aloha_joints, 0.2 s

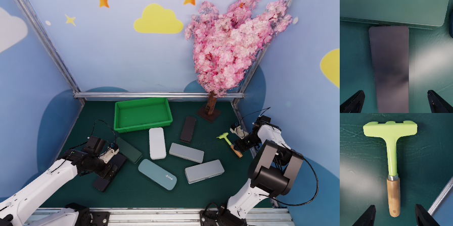R joints -28 105 77 -53 -11 -58, 333 -462 65, 21 9 -97, 47 -88 2, 56. L joints -15 67 42 -51 3 13, 207 236 71, 21 -12 -97, -48 -88 0, 91. Camera -58 -57 808, 65 -2 -76, -1 -100 1
[-0.269, 1.167, 0.731, -0.892, 0.056, 0.218, 0.99, -0.493, 1.832, 1.339, -0.925, -0.184, -1.021, 0.61]

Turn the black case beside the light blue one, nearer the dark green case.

[-0.269, 1.167, 0.731, -0.892, 0.056, 0.218, 1.00, -0.565, 1.784, 1.246, -0.808, -0.409, -1.093, 0.63]
